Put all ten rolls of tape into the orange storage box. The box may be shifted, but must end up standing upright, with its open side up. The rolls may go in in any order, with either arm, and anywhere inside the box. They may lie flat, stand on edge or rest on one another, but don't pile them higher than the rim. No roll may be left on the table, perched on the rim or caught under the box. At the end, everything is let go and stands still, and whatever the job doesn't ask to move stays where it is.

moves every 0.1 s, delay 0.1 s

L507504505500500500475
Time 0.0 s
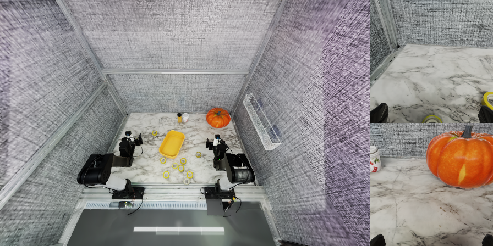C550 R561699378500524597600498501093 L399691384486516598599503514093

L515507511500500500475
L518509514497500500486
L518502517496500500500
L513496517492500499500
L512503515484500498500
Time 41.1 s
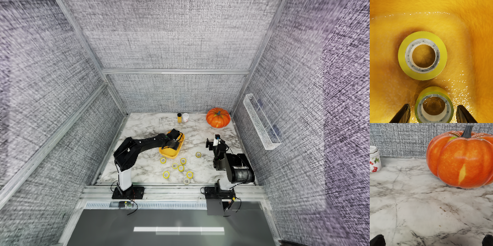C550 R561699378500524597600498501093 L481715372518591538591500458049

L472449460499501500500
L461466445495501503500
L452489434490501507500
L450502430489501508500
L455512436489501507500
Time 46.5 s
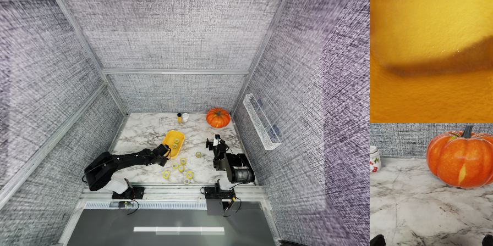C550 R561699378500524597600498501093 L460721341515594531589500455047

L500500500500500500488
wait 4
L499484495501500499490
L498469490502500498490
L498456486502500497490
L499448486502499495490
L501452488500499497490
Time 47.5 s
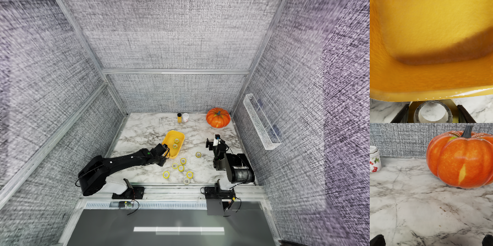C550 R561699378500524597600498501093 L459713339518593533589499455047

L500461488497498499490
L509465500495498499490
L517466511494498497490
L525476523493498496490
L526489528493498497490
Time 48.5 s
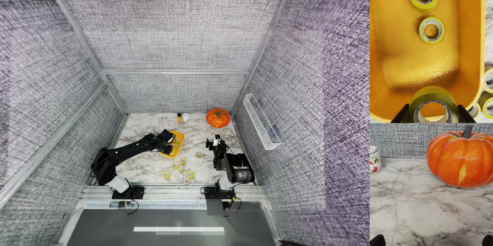C550 R561699378500524597600498501093 L471700353521594526591491459047

L523525523500501493490
L519532519500501494490
L516534515501501495490
L511529508502501496490
L508524504502501496490
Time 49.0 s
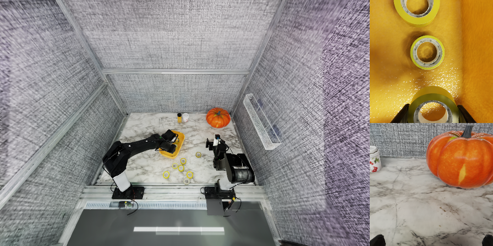C550 R561699378500524597600498501093 L476712359524594524590488459047

L507513503502501496490
L507505503501501497490
L506502502
L504502500
L503501500
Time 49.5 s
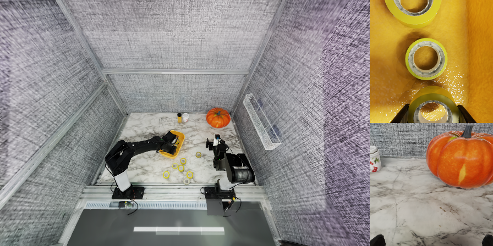C550 R561699378500524597600498501093 L477717360525594525590487459047

L503501500
L503501500
L502501500
hold
hold
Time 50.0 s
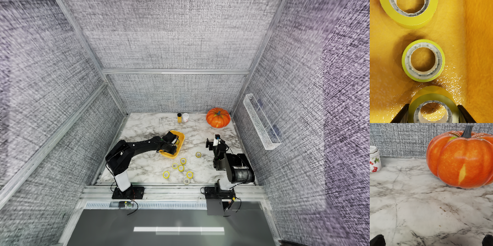C550 R561699378500524597600498501093 L478717360526593524590486458047

hold
hold
L500499500501500500514
L500499500501500500509
L500499500500500500506
hold
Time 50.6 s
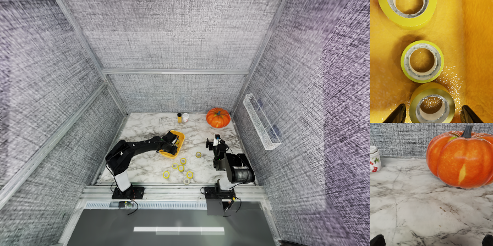C550 R561699378500524597600498501093 L478717360527593525590485458057

hold
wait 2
L500480499501500499500
L500461498503500498500
L499448494504501498500
L499441491505502497500
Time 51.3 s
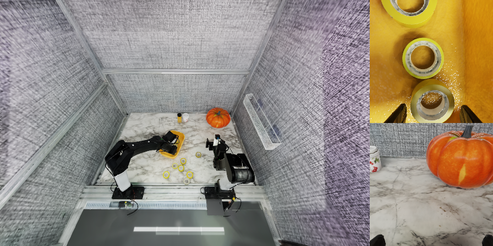C550 R561699378500524597600498501093 L478714359527593524590485458056

L495447476504505500500
L490458462502507504500
L485475440502510508500
L479488427502512510500
L474506422502511512500
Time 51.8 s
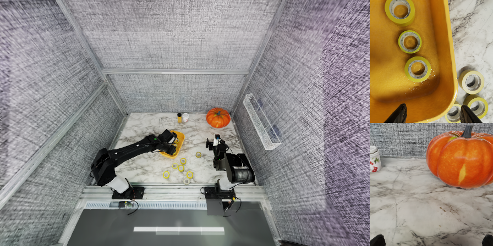C550 R561699378500524597600498501093 L478696348530591527585487449056

L473516428502509512500
L476523442503505510500
L478526452503502508500
L482526465503499505500
L487524474503497502500
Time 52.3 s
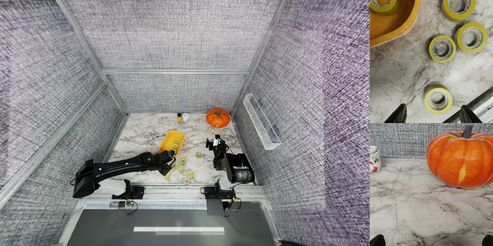C550 R561699378500524597600498501093 L470704319522595523576499435056

L493520485503495499500
L497517492503494497500
L500508499503495496500
L502502502503496496500
L502497503503496497500
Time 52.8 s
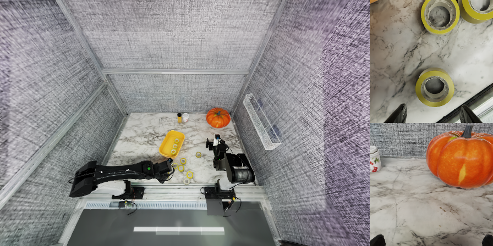C550 R561699378500524597600498501093 L467712313519595524576501435056

L501497502503497498500
L499498502503497499500
L499498502502498499500
L498498501
L498499501
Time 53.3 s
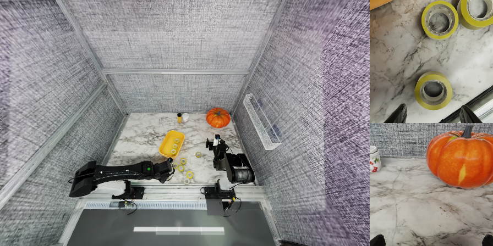C550 R561699378500524597600498501093 L467711313521594526577500437056

hold
L499501500
L499501499
hold
L503512502500500500513
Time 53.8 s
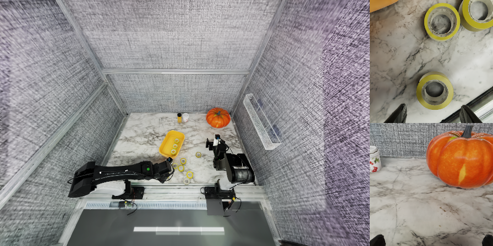C550 R561699378500524597600498501093 L467711313521594527578501437056

L506522505500500500513
L506527505500500500508
L507525504
L507516504
L507510504
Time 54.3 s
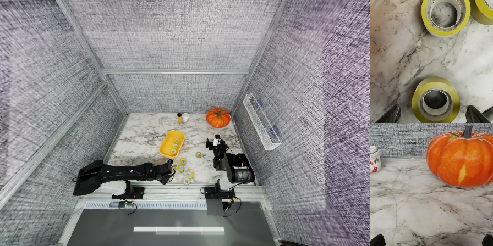C550 R561699378500524597600498501093 L467719313520594526578501437068

L506506503
L504504502
L502503502
L501504501
L500504501
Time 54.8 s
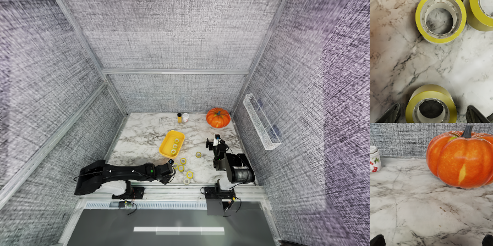C550 R561699378500524597600498501093 L469720314522594527578500437068

L500504501
L499503501
hold
hold
hold
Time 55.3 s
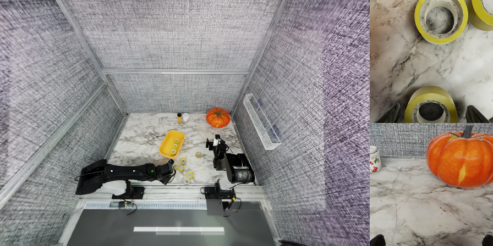C550 R561699378500524597600498501093 L469721314521594527578500437068

hold
hold
hold
L500500500500500500466
L500500499500500500466
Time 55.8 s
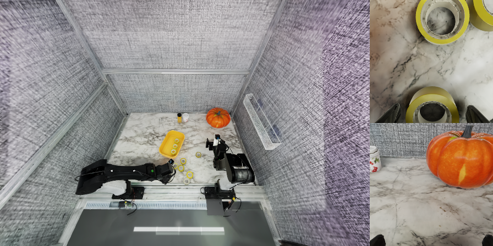C550 R561699378500524597600498501093 L469721314521594527578501437061

L500500500500500500482
L500500500500500500488
L500500499500500500488
L500500500500500500488
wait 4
L502486504
L503471509500500499490
L505454519
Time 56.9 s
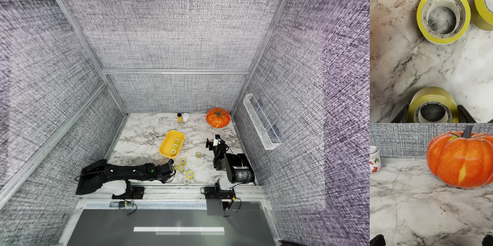C550 R561699378500524597600498501093 L468720315520594527578501437047

L508441526501500497490
L508442535
L505450540
L504465546498502503490
L505479548497503505490
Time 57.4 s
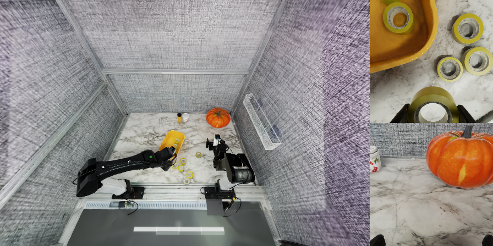C550 R561699378500524597600498501093 L473700331524592531581499441047

L506493545496504504490
L508498542497504503490
L509502536498504501490
L511504532499504500490
L511510528499504499490
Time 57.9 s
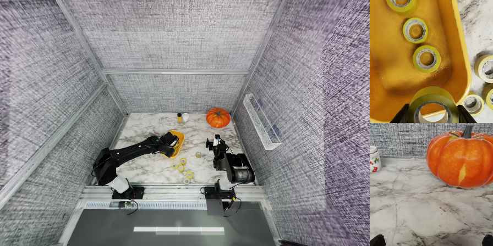C550 R561699378500524597600498501093 L475700350518594528581502442048

L512514527500503498490
L512520524501502497490
L512524520502502496490
L512521515503502495490
L509520509502502496490
